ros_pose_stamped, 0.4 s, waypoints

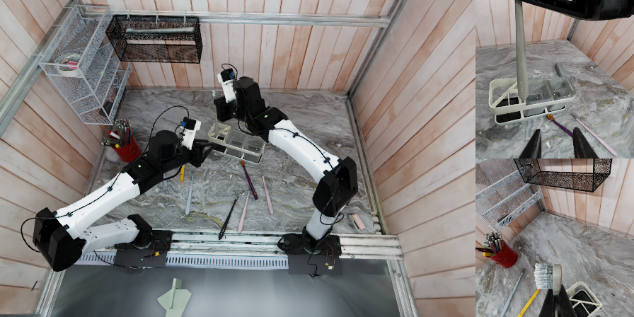R 388 41 316, 64 65 -41, 61 -75 -25, 4. L 266 67 243, 64 -67 -37, -60 -74 31, 30. Camera -198 -47 961, 50 2 -87, 3 -100 0
right_pose: {position: {x: 0.3883, y: 0.0406, z: 0.3160}, orientation: {x: -0.811, y: -0.214, z: -0.468, w: 0.278}}
right_gripper: {position: 0.0041}
left_pose: {position: {x: 0.2658, y: 0.0671, z: 0.2428}, orientation: {x: 0.806, y: -0.193, z: 0.470, w: 0.303}}
left_gripper: {position: 0.0303}

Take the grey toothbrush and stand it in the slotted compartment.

right_pose: {position: {x: 0.4587, y: 0.0428, z: 0.2993}, orientation: {x: -0.821, y: -0.168, z: -0.500, w: 0.219}}
right_gripper: {position: 0.0000}
left_pose: {position: {x: 0.2785, y: 0.0985, z: 0.2064}, orientation: {x: 0.891, y: -0.147, z: 0.362, w: 0.232}}
left_gripper: {position: 0.0295}
